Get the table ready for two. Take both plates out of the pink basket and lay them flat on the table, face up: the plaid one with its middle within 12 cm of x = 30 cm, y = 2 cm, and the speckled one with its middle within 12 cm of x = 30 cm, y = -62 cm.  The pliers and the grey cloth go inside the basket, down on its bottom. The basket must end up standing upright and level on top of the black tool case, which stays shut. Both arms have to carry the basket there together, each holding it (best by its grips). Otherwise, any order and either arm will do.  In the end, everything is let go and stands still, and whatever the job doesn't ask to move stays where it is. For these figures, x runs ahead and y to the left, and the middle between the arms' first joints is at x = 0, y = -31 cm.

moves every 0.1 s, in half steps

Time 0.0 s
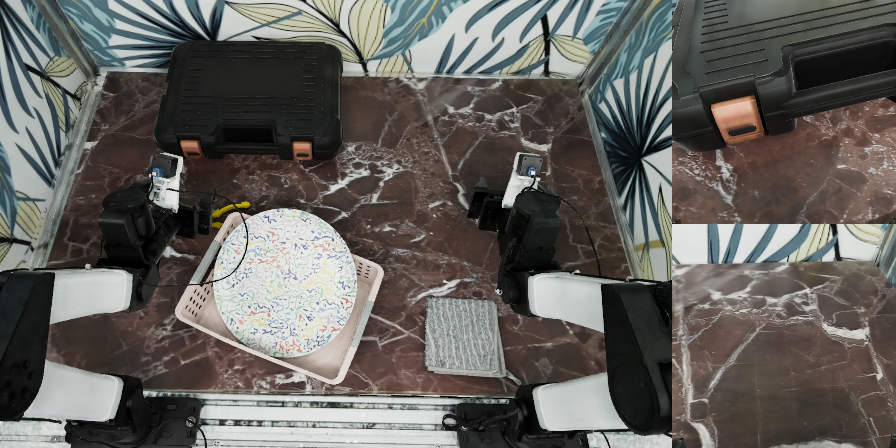C564 R584677358520537591598492482091 L438679358517541590597509477092

R477500497490488502460 L504490494494508505460
R454502495479476507460 L508478490487516510460
R433498493471466509460 L514464483482524513460
R419488495470462512468 L521452484482530515460
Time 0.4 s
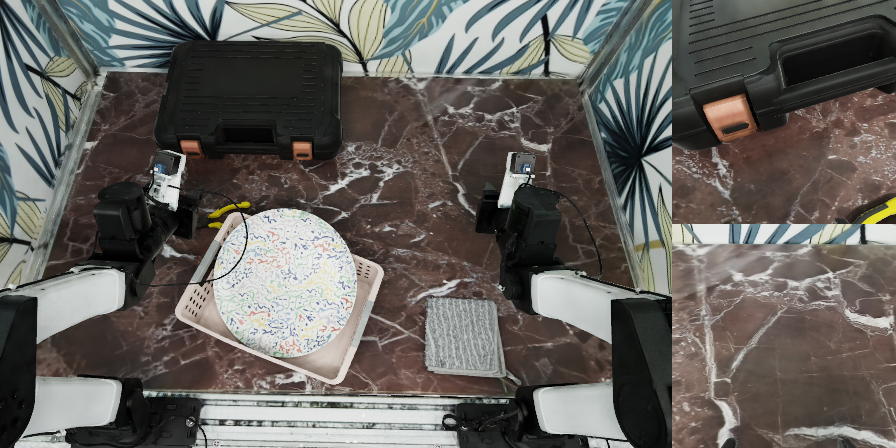C564 R579677357510545589599494492036 L439675357521546587595512471034

R414492491464458512477 L526464470474534516460
R414504480459458512492 L531482457467536519477
R418506474457458511500 L536490444463538519495
R415504468457456511500 L540488438463540519500
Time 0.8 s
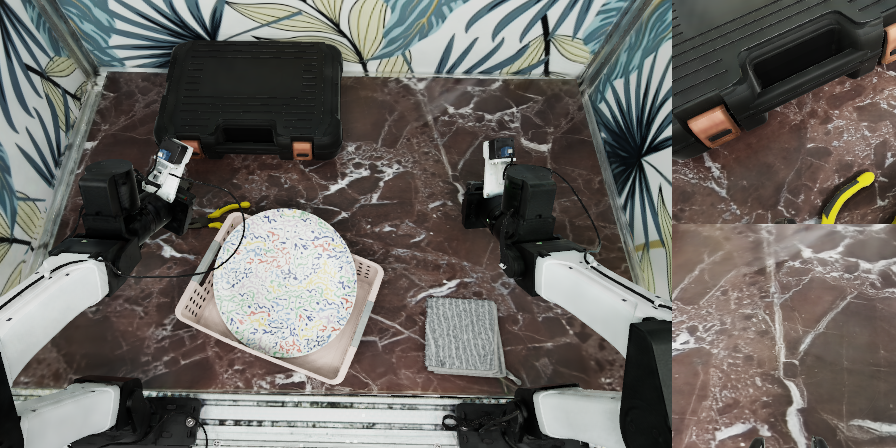C564 R567676357491559580599501511020 L442669353528557577589516456000

R416498466458456510500 L544490429463542521500
R415494464458456510500 L551492424463544521500
R415496460458456510500 L552496417463546521500
R416500457457456511500 L549496414463544519500
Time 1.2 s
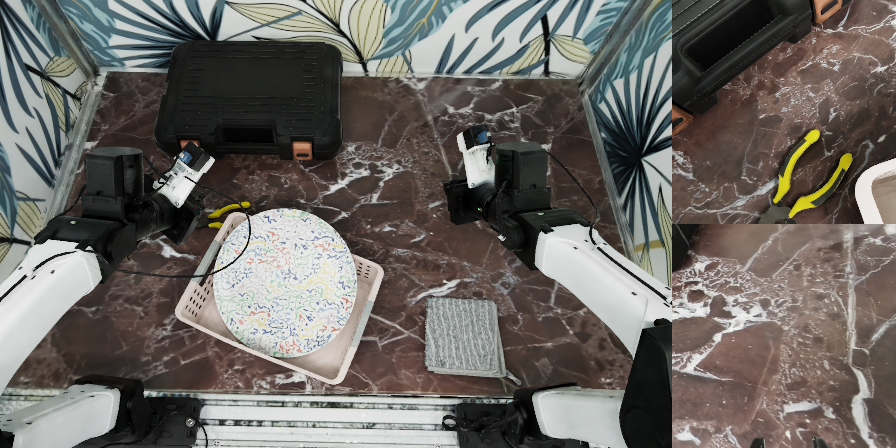C564 R555673354472570565595510529020 L449668345534572560576516438000

R418504452455456512500 L546498413463544519500
R419502449455456512500 L545500411463544519500
R419498449455456512500 L544502409464546518500
R419494447455454512500 L542508408463544519500
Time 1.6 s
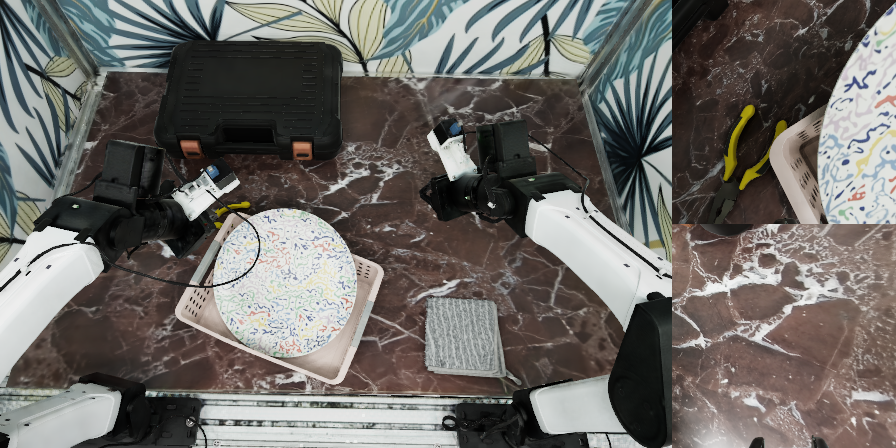C564 R544673351457579544587522544020 L456667334536584541560513421000

R420492444456454514500 L537514408461544520500
R422490439456456514500 L535514409462544522500
R423488437456456514500 L530512412463542521500
R422486435456456514500 L527512411463542521500
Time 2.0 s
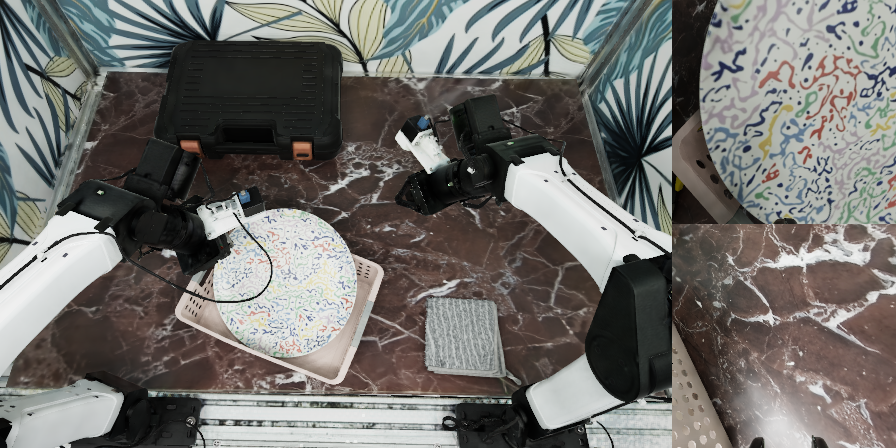C564 R534671347448582523577534554020 L462669324535591521542505409000

R422484435454456515500 L523510410465540520500
R424484431454456515500 L521510411466542522500
R426482430454456515500 L519510412466542522500
R427480428452456515500 L517510413466542522500
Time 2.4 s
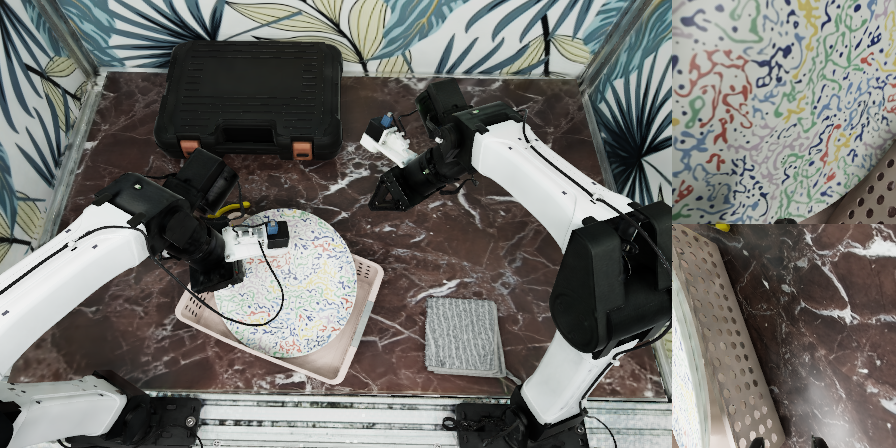C564 R520670342440580494561550562020 L468672311527596498519493402000

R428478425452456515500 L513516417466538522500
R429476422450458516500 L511520418468534521500
R453478431462470513500 L506532427473528517500
R477480445471482509500 L506540436478524514500
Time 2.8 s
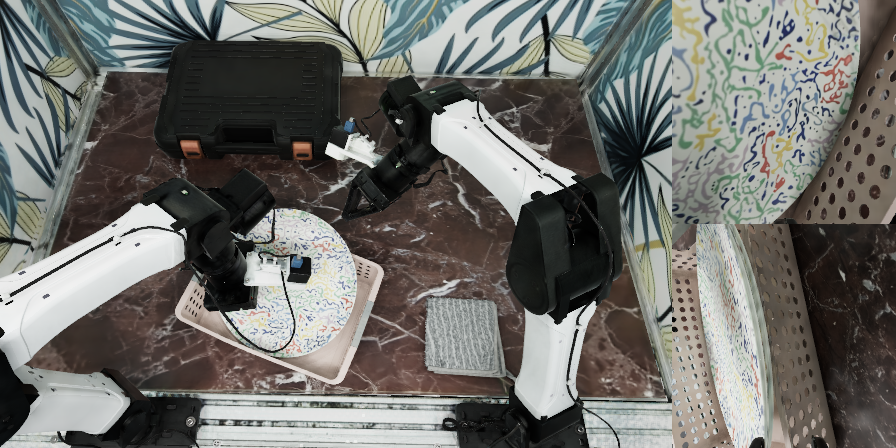C564 R510669336439574471547563562020 L472676302516597483503482402000

R496480458480490505500 L502550446483516510500
R498482472485494505500 L501556453486510508500
R496484478488496503500 L501552464489504505500
R497488479488496503500 L503532479492502502500
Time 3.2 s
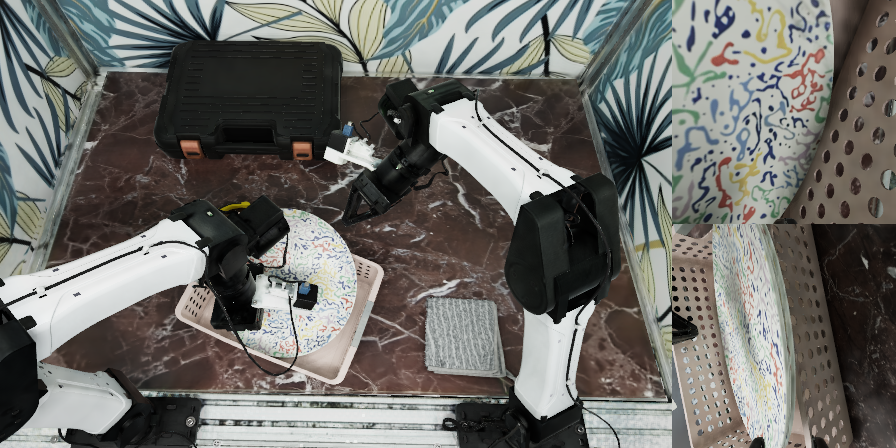C564 R510668334439572468545565561020 L472683296511597477497477403000

R499490483490498502500 L503526483
R499494487492498502500 L503524483494498501500
R498498492 L499526478493498503500
L499524478493498503500
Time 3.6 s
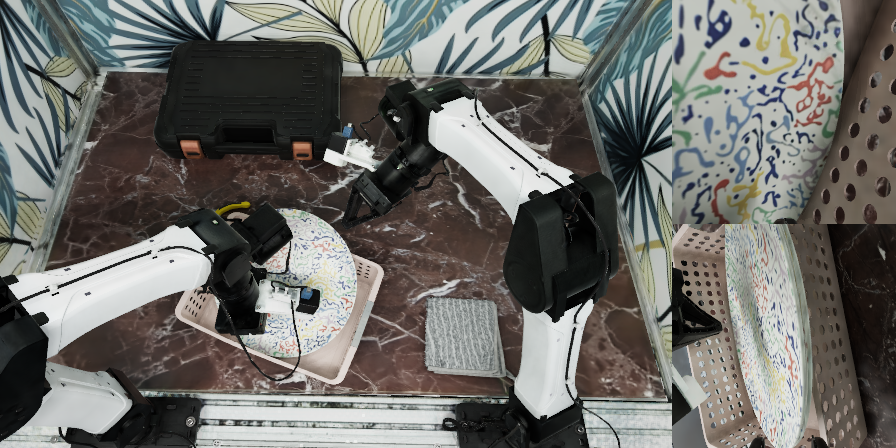C564 R510666332438570464543569559020 L473688296512597478497478402000

L500522480493498503500
L497520479493498503500
L497520479491500504500
L497520479491500504500
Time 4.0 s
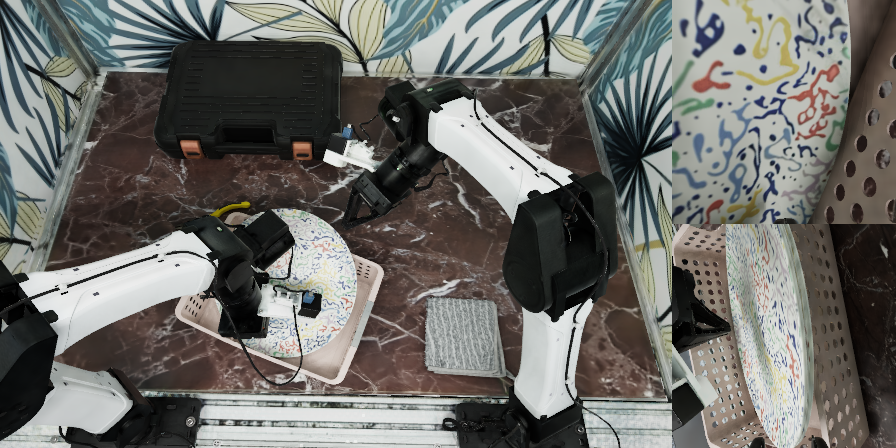C564 R510666332439570463543569558020 L474691295512597478497479402000

L495514480491500504500
L493510481491498504500
L493504481491498504500
L493504481491498504500
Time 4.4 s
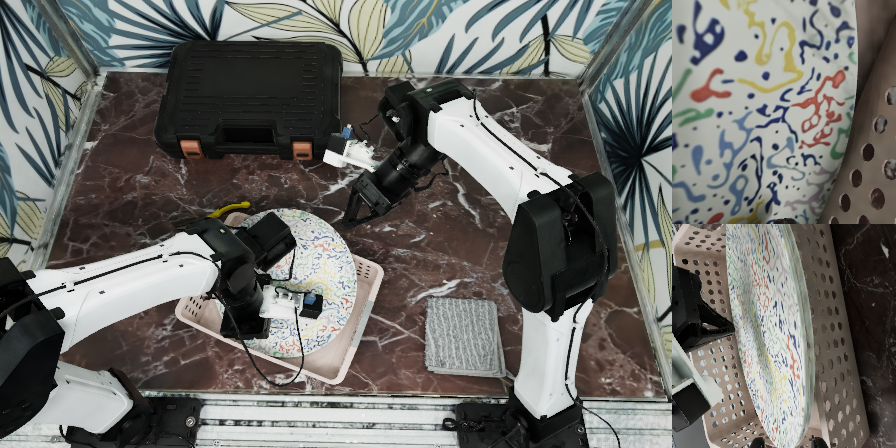C564 R510666332439570463543569558020 L474692295513597479497479402000

L491502480491498504500
L491504480491500504500
L492502482491500504500
L494500483493500503500
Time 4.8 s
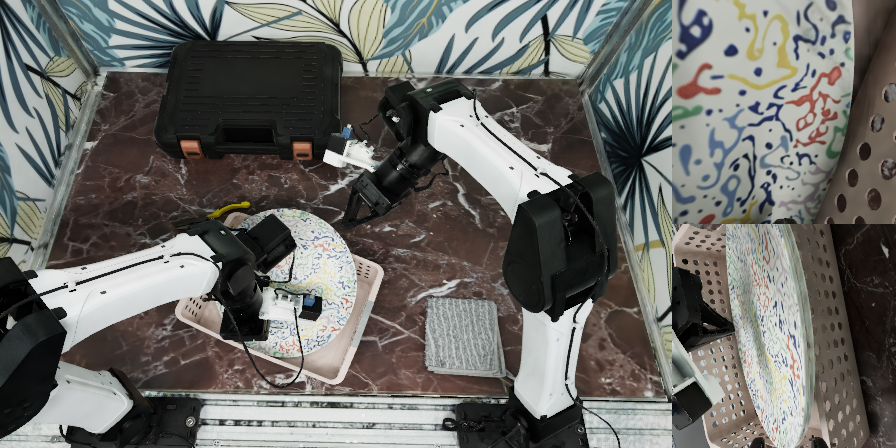C564 R510666332439570463543569558020 L473692294512597477497477403000

L496500486494500501500
L498498490
L498498496
hold
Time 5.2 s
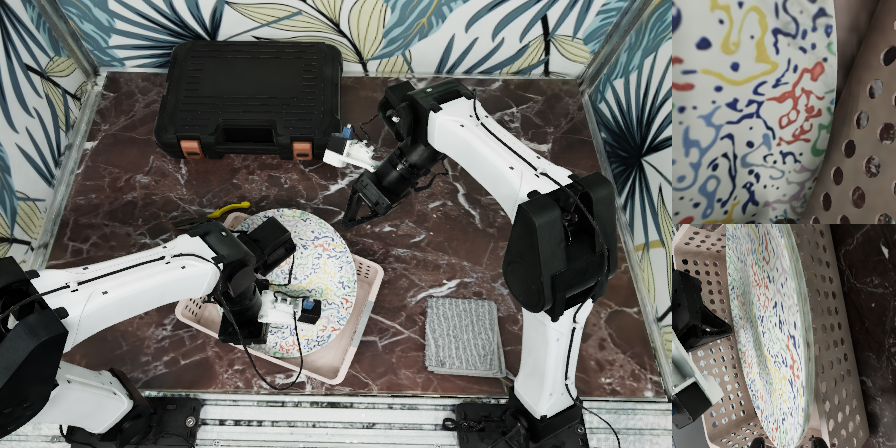C564 R510666332439570463543569558020 L473692292511596475497475403000

hold
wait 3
R497504499 L499510503500502500500
R494506496 L495520502500504500500
R494508496 L495526502
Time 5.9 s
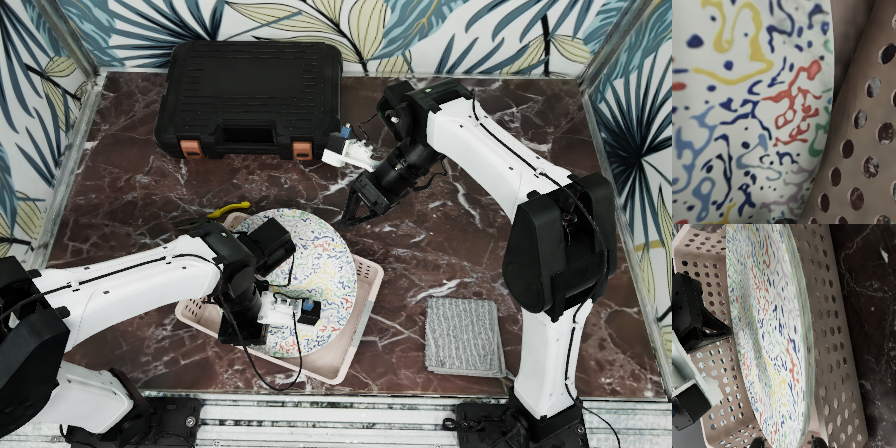C564 R509666332438570464543568559020 L473693292511596474497474403000

R492510493498502501500 L496528502502506499500
R494512492 L501524506
R495514489496504500500 L503522507
R494512487496504500500 L505522506
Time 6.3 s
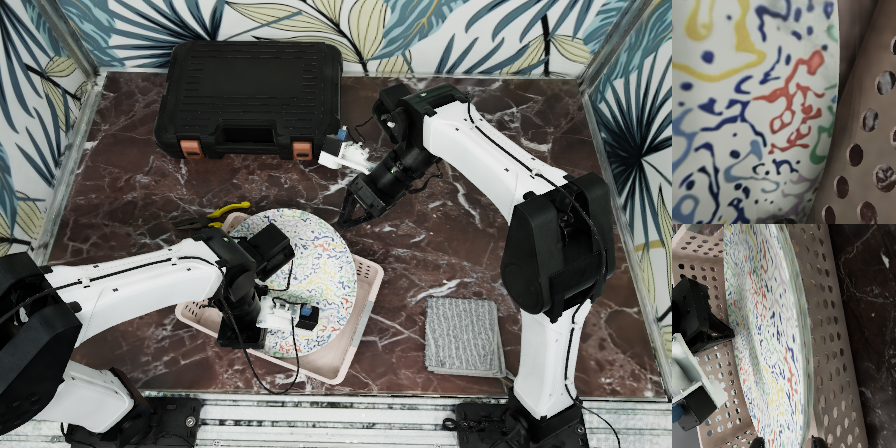C564 R508668332438570464543568560020 L472696291510596473495474404000

R494510487496504500500 L504524505
R494504487496504502500 L506520504
R498500490 L504520505
R498496492 L502520505
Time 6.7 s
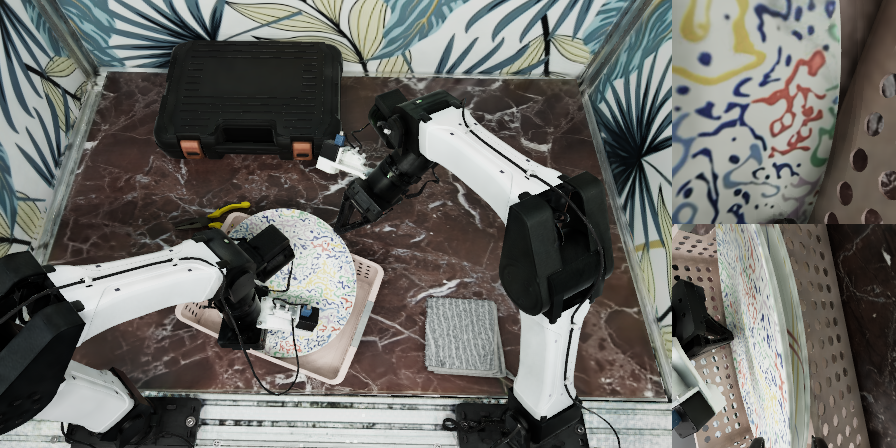C564 R507670331438570464544568558020 L472697291510596473495474404000

R500492491 L502518504
R500492491 L502518505
R502492490 L502518504
R500490491 L500516504
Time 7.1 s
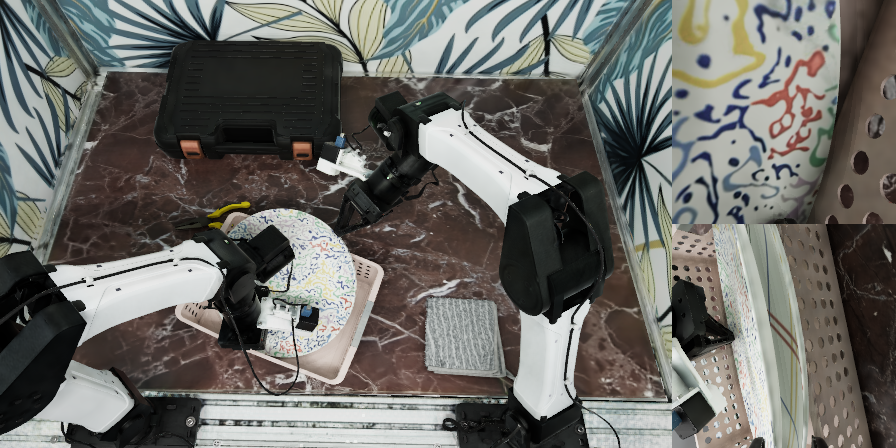C564 R507671330438570464544569557020 L472697291511596473495474404000

R500488496 L500516504
R499488498 L500516504
R499492498 L500516504
L500516504
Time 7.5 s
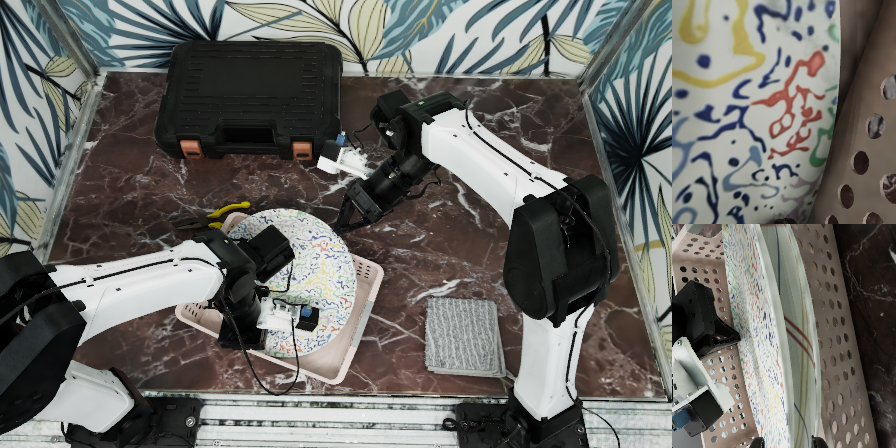C564 R507669330437569464544569557020 L472697291511596473495474404000

L500516504
L500516504
L500516504
L500516504
L500516504
R494508496 L500516504
R487514491 L500516504
R482518489 L500516504
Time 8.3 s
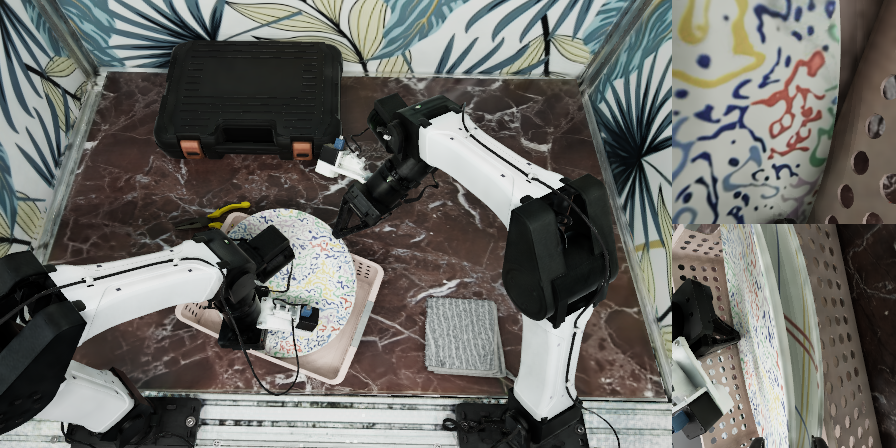C564 R506671329438569463544570557020 L472697291511596473495474404000

R477516488 L500516504
R484506499 L500516504
R485504500 L500516504
R487502500504504500500 L500516504
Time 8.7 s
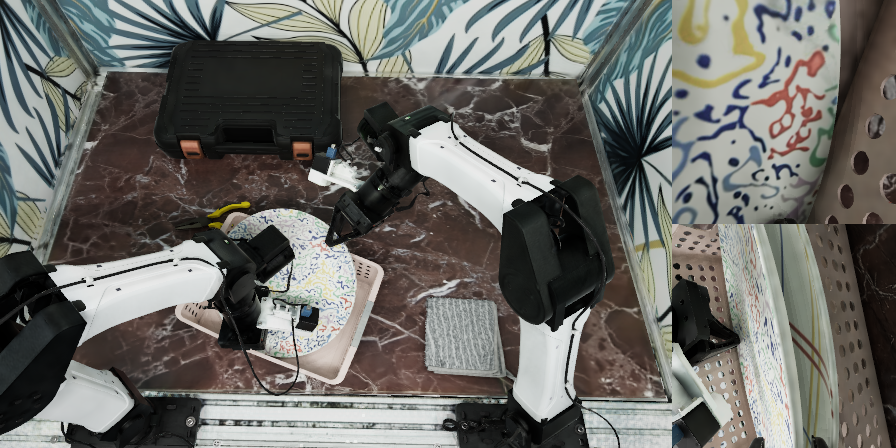C564 R503673327438569463544570557020 L472697291511596473495474404000

R486504498 L500516504
R485506496505502498500 L500516504
R485506500507502497500 L500516504
R487508500507502497500 L500516504
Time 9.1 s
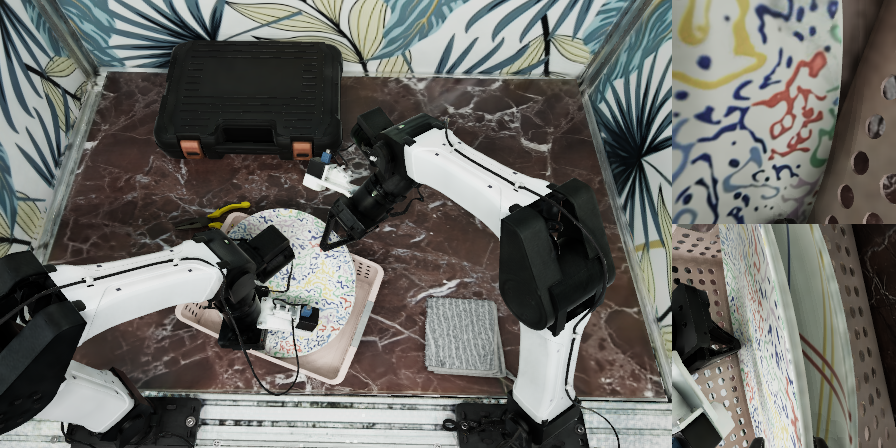C564 R501674325438569464544569557020 L472697291511596473495474404000

R488506499507502497500 L500516504
R494504501505502498500 L500516504
R497502503 L500514504
R500500504 L500514504
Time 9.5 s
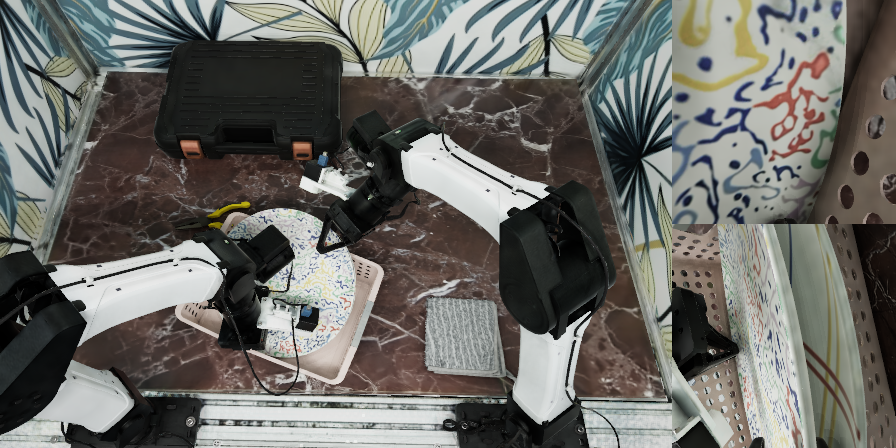C564 R500675325438570465545568557020 L472697291511596473495474404000

R500500504 L500516504
L500514504
L500514504
L500516504
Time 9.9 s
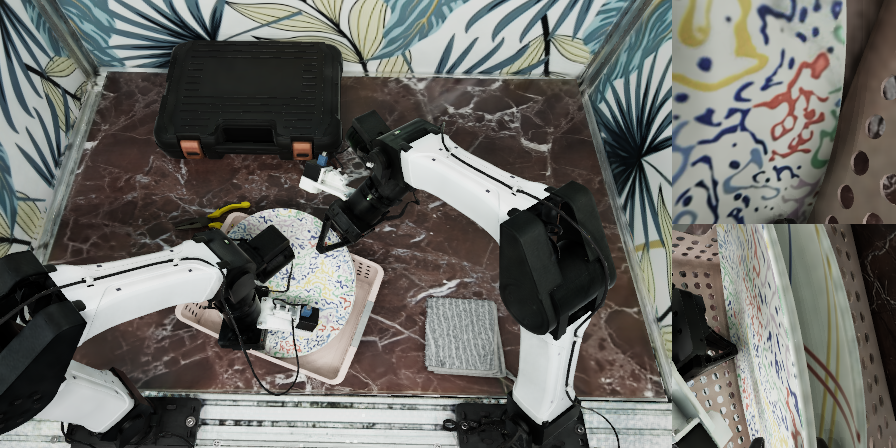C564 R500675325438571466546568558020 L472697291511596473495474404000

L500514504
L500514504
L500514504
L500514504
L500516504
L500514504
R500500500499500498480 L497486512
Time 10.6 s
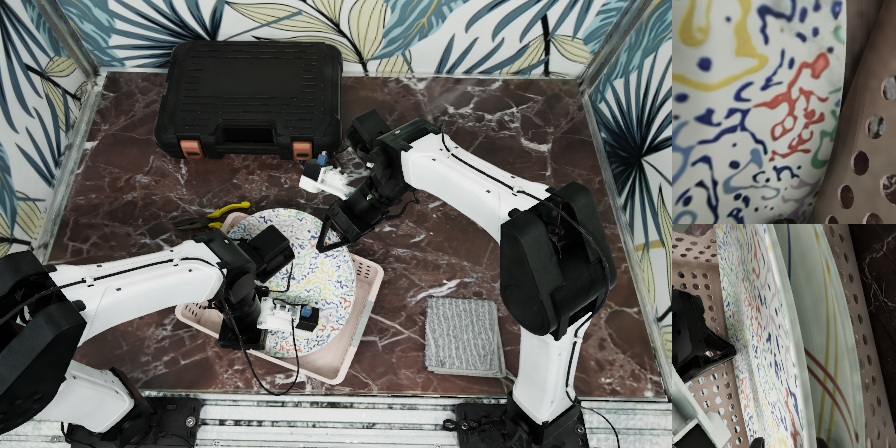C564 R500675325439572467546567558014 L472697291511596473495474404000

R500500500499500498480 L493458519
R499496498498500501493 L493432527
R499498498498500501495 L493408534
R499498498498500501495 L488398532
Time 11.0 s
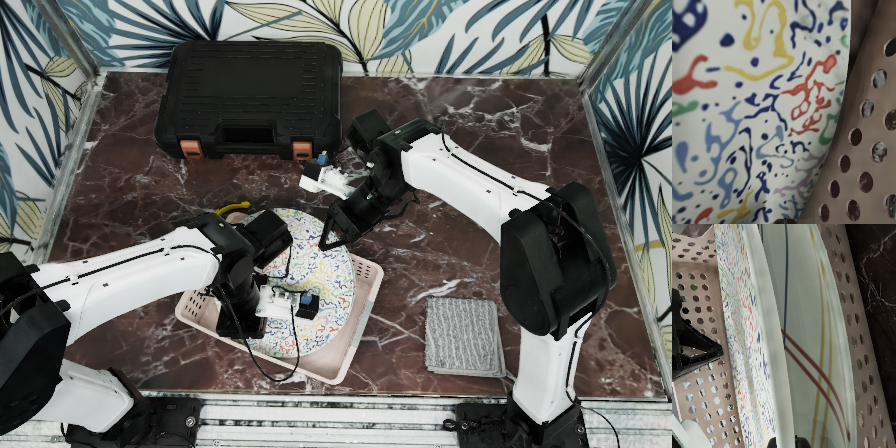C564 R500675325439572467546567558006 L472690295512596474495474403000

R499498498498498501495 L479396525505500502500
R502474505 L467400519506498504500
R506450513 L463402519508496503500
R512430521500500500496 L457404522514492502500
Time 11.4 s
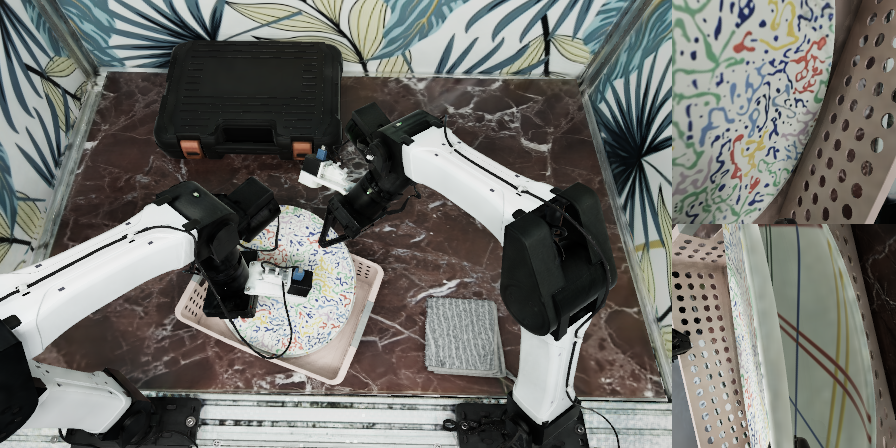C564 R500670326440572467547566559005 L470676299514596477498477403000

R515422524 L454404523518490501500
R524422518496506506496 L450406525522488501500
R533424515493508508496 L448406526524486500500
R527450505492506506496 L455422521521488502500
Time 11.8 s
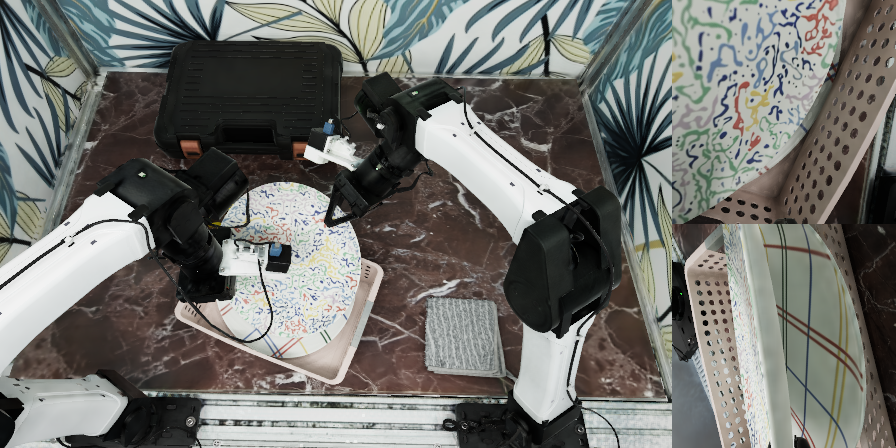C564 R502661330439573469548565559005 L465665303517598486504485401000

R513462500493504508496 L463440515517492503500
R501474497495500509496 L471456509512496503500
R496478495498500510496 L477464508512496503500
R494478501499500512496 L481464511513496500500
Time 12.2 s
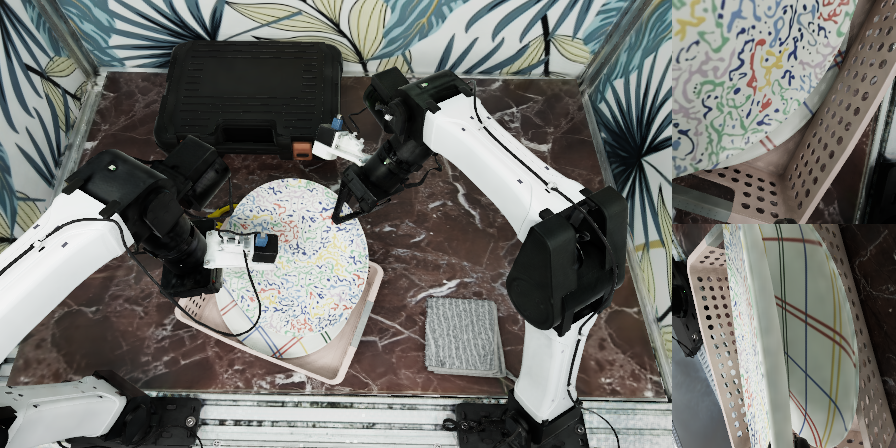C564 R505659330440573468550566556005 L461659304517598490508489401000

R492478502501500511496 L482462513515496500500
R492478502501500511496 L482462515515496500500
R492480502501500511496 L482462515515496500500
R496484500500500509496 L486466513513498500500
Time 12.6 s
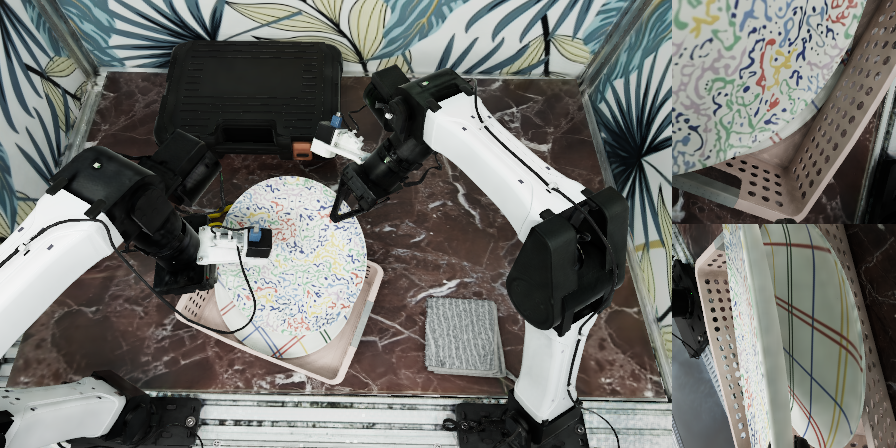C564 R504657330438572468548567557005 L460656305518598493510491401000

R497488499 L489472509512498501500
R497492499 L491476509512500501500
R500494500 L492478506509500500500
R501496502 L493478508511500499500
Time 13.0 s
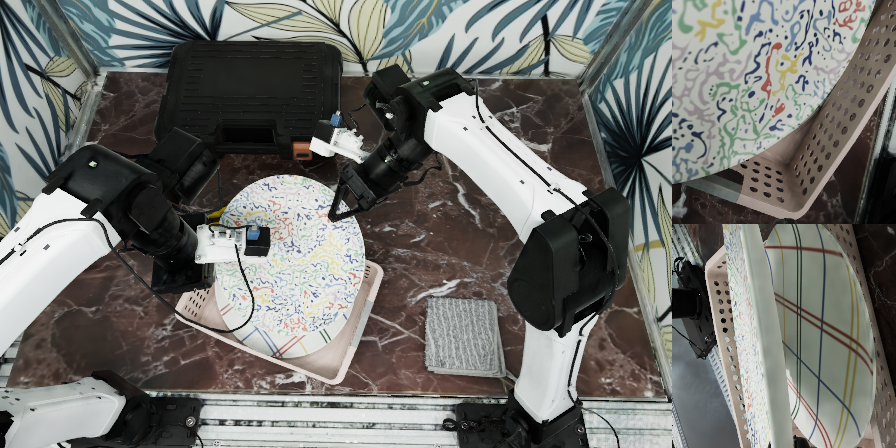C564 R504656329436570468546568557005 L459656305517598494511492401000

L493478508511500499500
L493482508509500500500
L494488505
L497496503
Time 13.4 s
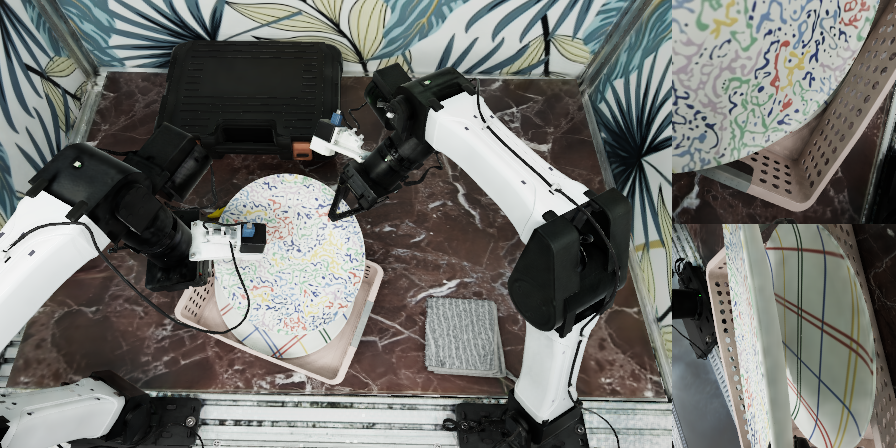C564 R504656330436570468546568557005 L459653306518598498511496401000

hold
hold
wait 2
R522484505495510504496 L502502499500500500540
R542464509493518510496 L502502499500500500540
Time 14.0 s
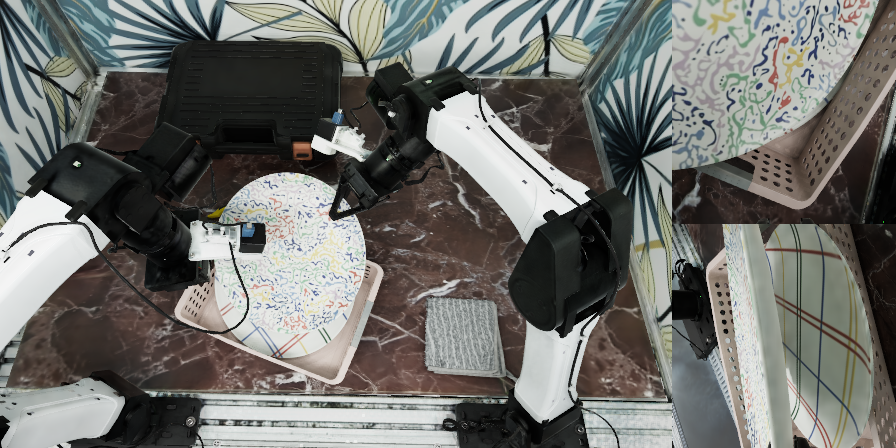C564 R505655331435570469547568556005 L458653306517599498511496401027

R562450511491526513496 L502502499500500500536
R569446506485530516496 L502502499500500500511
R569460497482532517496 L502502499500500500505
R566472494478534519496
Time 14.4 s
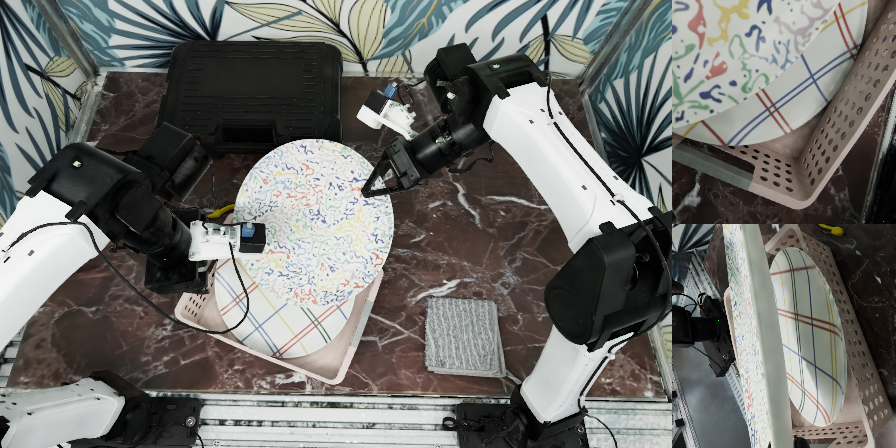C564 R518645334425564481550573547005 L458653306517599498511496401050

R569488497477536517496 L488516523500496500500
R570490503481538520496 L478528543500494500500
R571500507483540521496 L468542561500492500500
R571506507484542523496 L467552568499496503500
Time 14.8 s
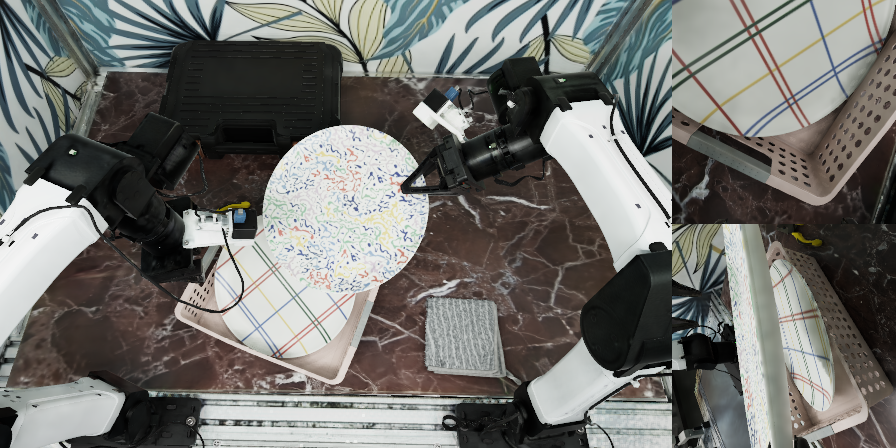C564 R530643335418557491552579531005 L455655311517599499515496401050

R570514508486542522496 L469554567499498503500
R570518510488542521496 L469552567500500500500
R569524510490544522496 L466552566502500499500
R570528508490544522496 L464552565502500499500
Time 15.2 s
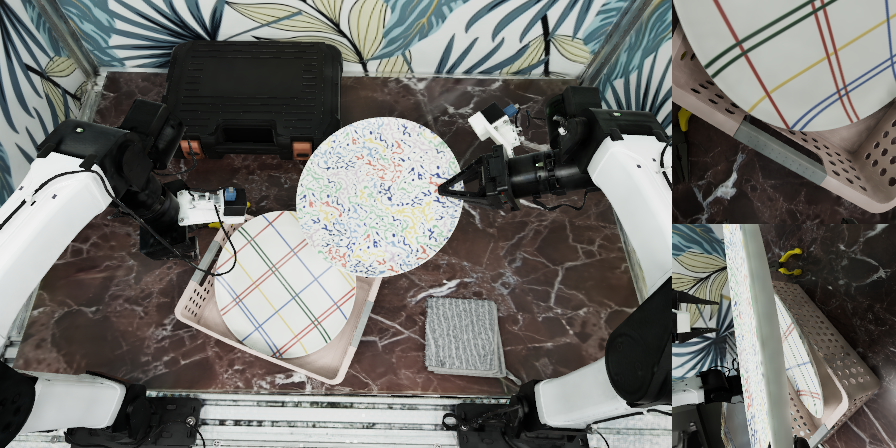C564 R543645335414550509551585514005 L450662322516599500520497402050

R569532506492544521496 L466554564502498499500
R567534507494542520496 L466556564
R566540505494540520496 L464554565502498499500
R563544504495540518496 L463552568504498498500
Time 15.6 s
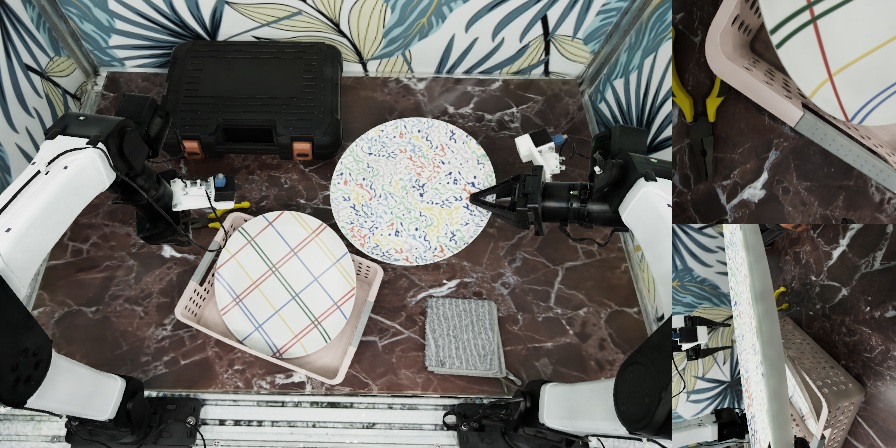C564 R556650334415545528546589498005 L443670331516599500523496403050

R563550502497538517496 L464548569506498499500
R561554498496538515496 L465544573508498498500
R558558498497536512496 L463544574508498498500
R556562497499536512496 L461544573506498499500
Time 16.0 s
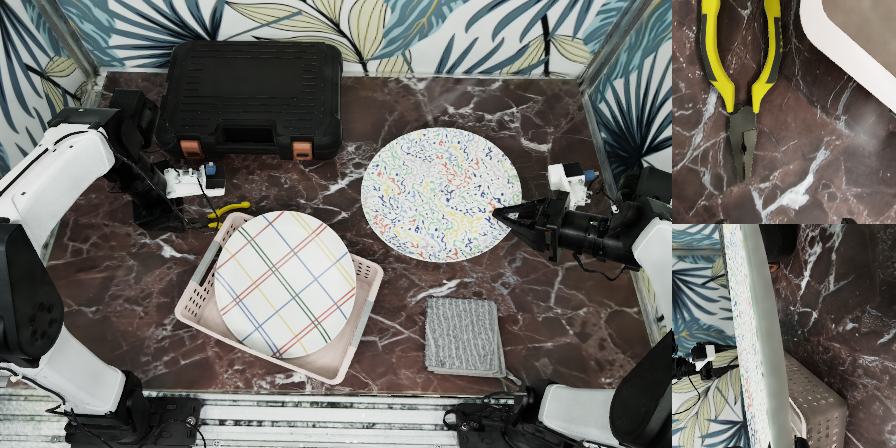C564 R567659333421542545538591484005 L437677341516599501526497403050

R552564494500534509496 L473532552
R552564494501534506496 L487518530
R552566494501534506496 L498506514
R553568491502534504496 L500502509
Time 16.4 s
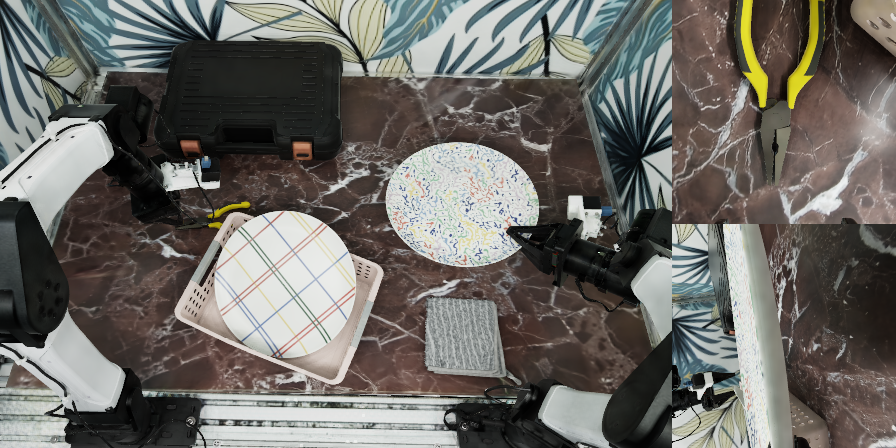C564 R577670329431541560530591472005 L434681346516599503527499404050

R549570491501532502496 L501504506
R547570492503530501496 L500504504
R538572496502524499496 L500506504
R531574497502518499496 L501504502
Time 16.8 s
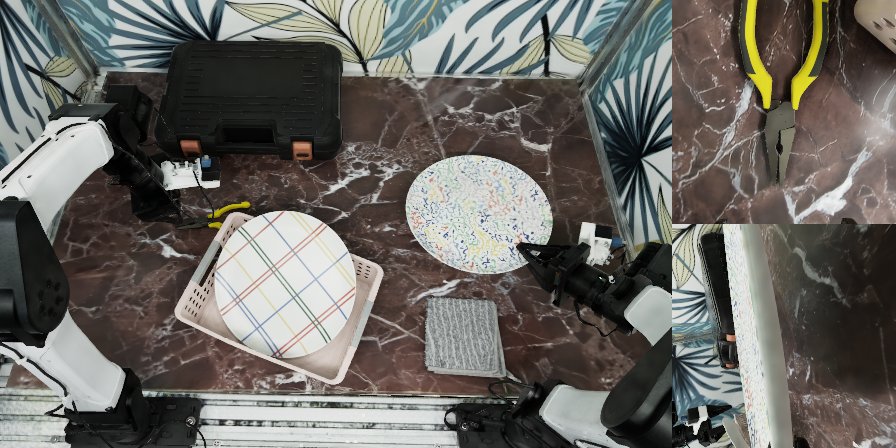C564 R583680327441540570524592468005 L434681347516599503526499403050

R520560500501512497496 L501504502
R513554500501508497496
R508548503502504495496
R506550499
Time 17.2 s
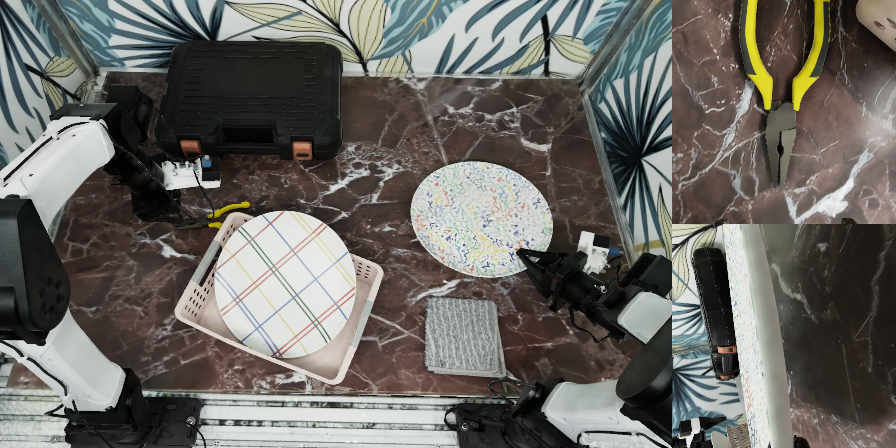C564 R586685327443540572523592467005 L434681347516599503526499403050

R503548497
R500536496
R500534496
R498534495
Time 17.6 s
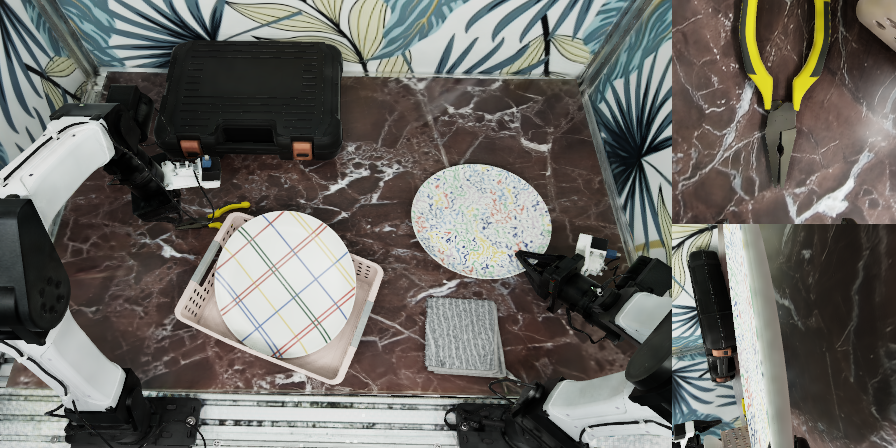C564 R586688328444539572523592468005 L434681347516599503526499403050

R497540493
R494542492
R495538494
R497532493
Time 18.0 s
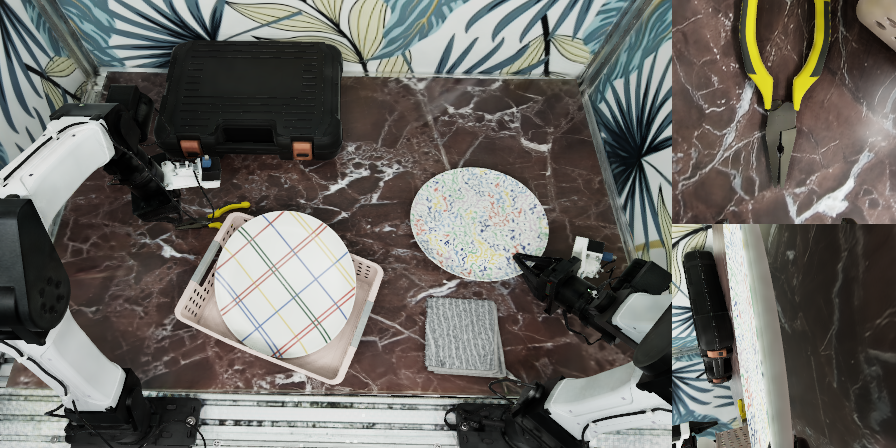C564 R586691328444539572523592468005 L434681347516599503526499403050

R497526493
R494524492
R494522492
R493524490
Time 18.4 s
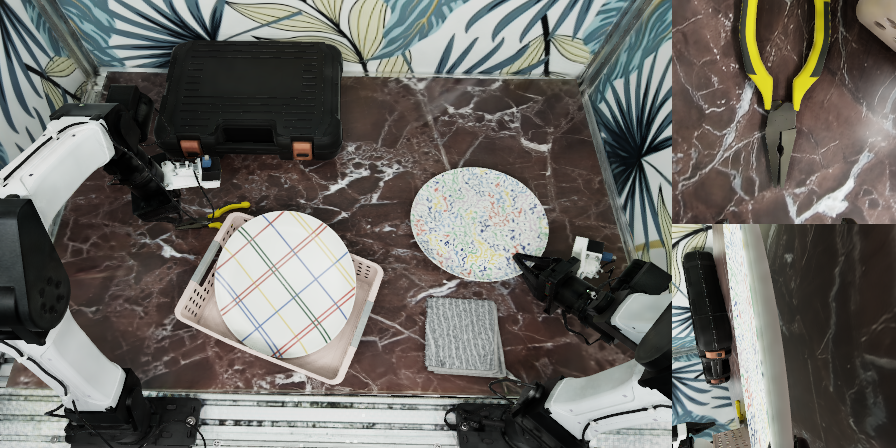C564 R586692328444539573523592468005 L434681347516599503526499403050

R494520492
R498512496
R502506499
hold
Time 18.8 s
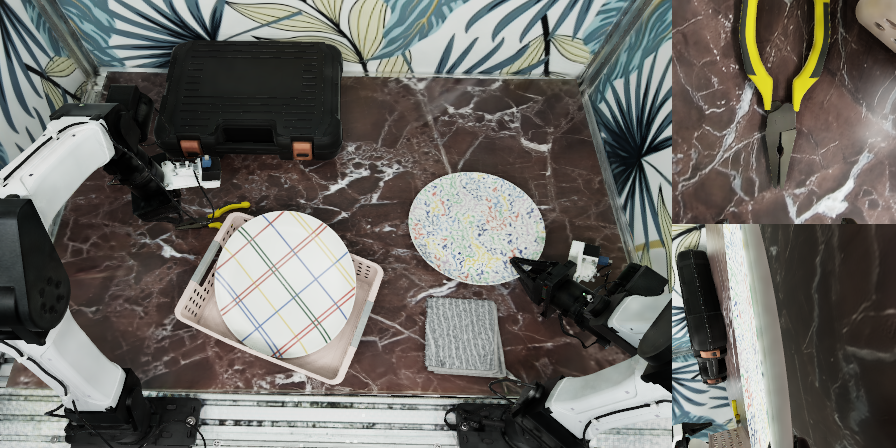C564 R586694327444540573524592467005 L434681347516599503526499403050

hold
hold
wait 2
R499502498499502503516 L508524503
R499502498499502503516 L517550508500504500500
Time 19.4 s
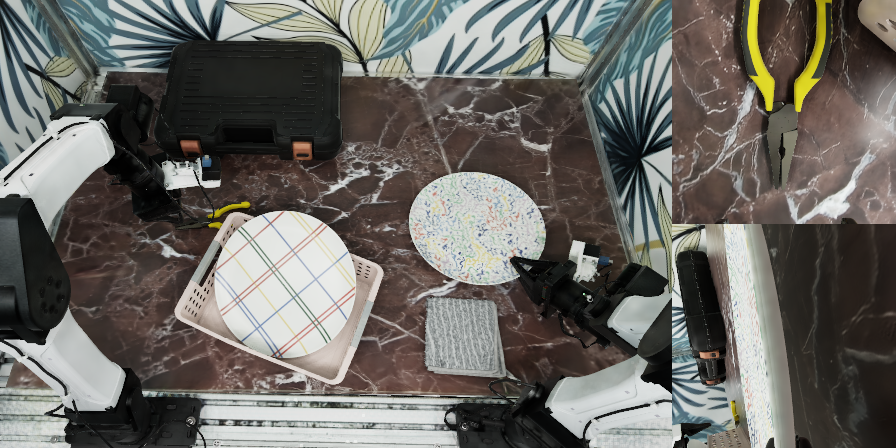C564 R586694327444540573524592468007 L434681348516599503526499403050

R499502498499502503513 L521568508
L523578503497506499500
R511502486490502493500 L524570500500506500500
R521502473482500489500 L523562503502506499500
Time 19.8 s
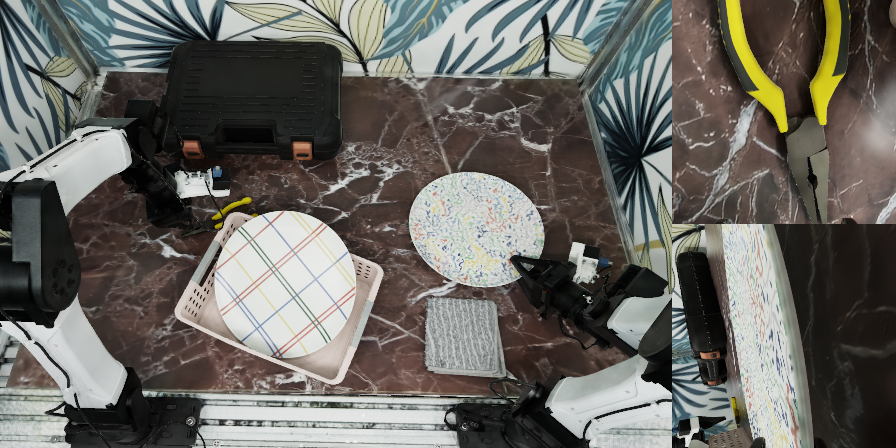C564 R586695326445541573523591466020 L436692349516599502524498403050

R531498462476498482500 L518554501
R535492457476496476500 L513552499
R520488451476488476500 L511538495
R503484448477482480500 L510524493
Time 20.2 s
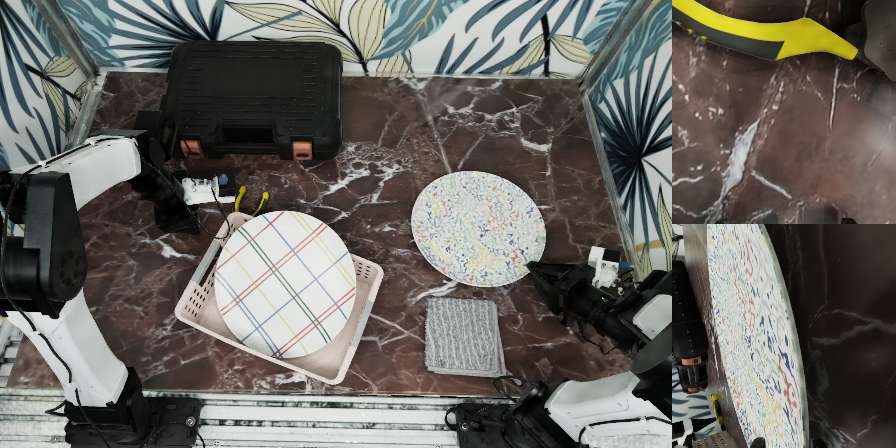C564 R592692322449551570531586460020 L437699350516599503523499403050

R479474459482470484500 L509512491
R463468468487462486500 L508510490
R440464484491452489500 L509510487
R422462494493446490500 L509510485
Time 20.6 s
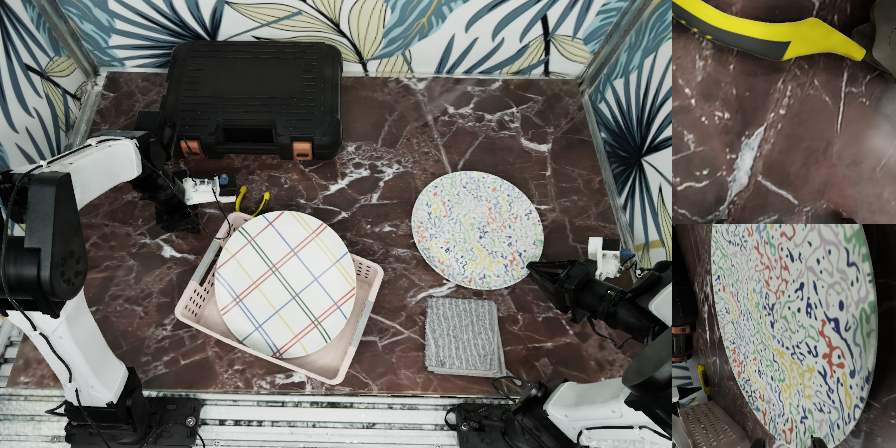C564 R588686321441555559542584465020 L437699351516599504523500403050

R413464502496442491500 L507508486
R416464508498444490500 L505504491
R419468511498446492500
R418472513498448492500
